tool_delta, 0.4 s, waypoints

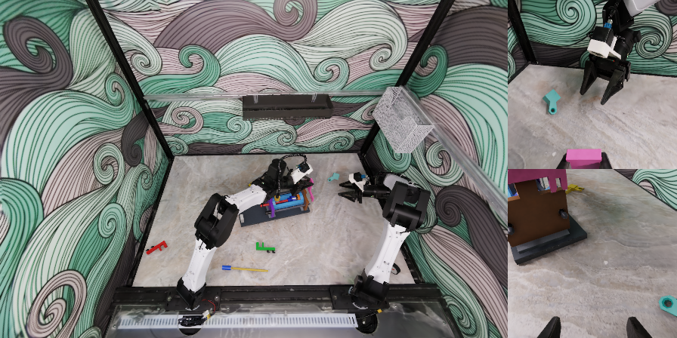R 400 827 549, -88 36 31, 32 -2 95, 49. L 223 719 518, 95 26 20, 20 2 -98, 21. Camera 905, -2 77 64, 100 2 0

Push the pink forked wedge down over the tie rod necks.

R502501499500500499501 L480496511500498497479
